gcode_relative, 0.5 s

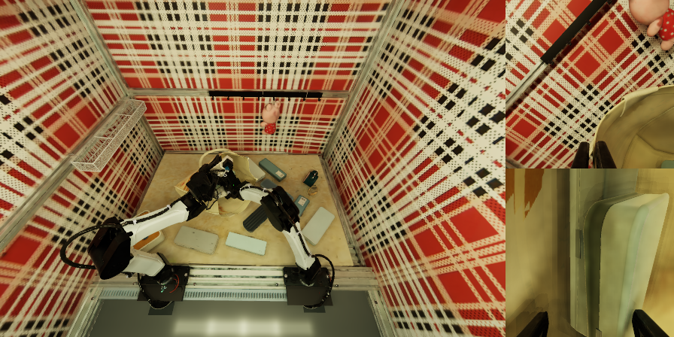R 431 107 60, 50 52 -69, 51 46 73, 62. L 396 86 338, 99 -15 7, -5 -71 -71, 5. Camera -121 -65 895, 64 0 -77, 1 -100 1

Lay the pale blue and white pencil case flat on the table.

T1 G91 G1 X-0.6 Y0.9 Z0.3 A0.0 B0.0 C0.0 S62.8
T2 G91 G1 X0.0 Y0.0 Z-0.2 A0.0 B0.0 C0.0 S0.0
